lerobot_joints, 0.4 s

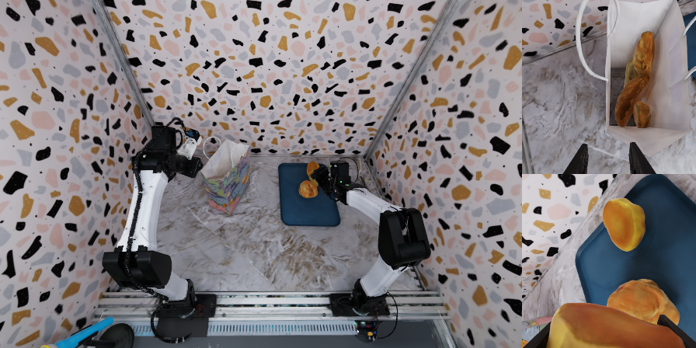R joints 10 99 64 -4 -4 54, 476 -214 136, 75 20 -63, -38 -65 -66, 76. L joints 2 88 101 -63 15 20, 391 280 318, 64 -23 -73, -38 -93 -4, 34. Camera -133 64 896, 64 -2 -77, -1 -100 2
{"right_j1.pos": 9.6, "right_j2.pos": 99.4, "right_j3.pos": 64.3, "right_j4.pos": -4.3, "right_j5.pos": -3.9, "right_j6.pos": 54.4, "right_grip.pos": 77, "left_j1.pos": 2.3, "left_j2.pos": 88.1, "left_j3.pos": 101.5, "left_j4.pos": -62.8, "left_j5.pos": 14.5, "left_j6.pos": 20.0, "left_grip.pos": 34}

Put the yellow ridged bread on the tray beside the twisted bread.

{"right_j1.pos": 4.4, "right_j2.pos": 103.6, "right_j3.pos": 75.5, "right_j4.pos": -19.7, "right_j5.pos": -11.2, "right_j6.pos": 70.8, "right_grip.pos": 70, "left_j1.pos": 2.3, "left_j2.pos": 88.1, "left_j3.pos": 101.5, "left_j4.pos": -62.8, "left_j5.pos": 14.5, "left_j6.pos": 20.0, "left_grip.pos": 35}
